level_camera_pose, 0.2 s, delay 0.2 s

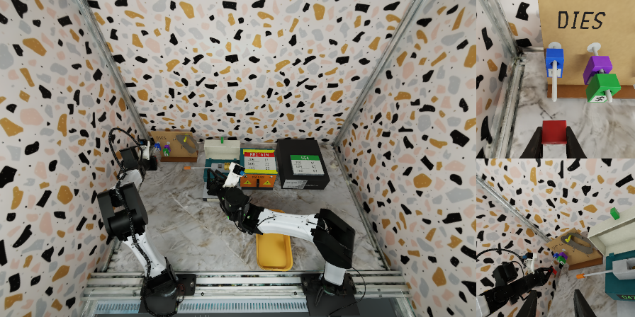R -83 618 432, -47 -2 88, 61 72 34, 36. L -415 775 620, 1 57 82, 100 -3 1, 22. Camera 905, 1 78 63, 100 -2 0
R479655358453498588561572534036 L396694405501557582600497501022

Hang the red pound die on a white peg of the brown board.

L395692406499555584600499502015
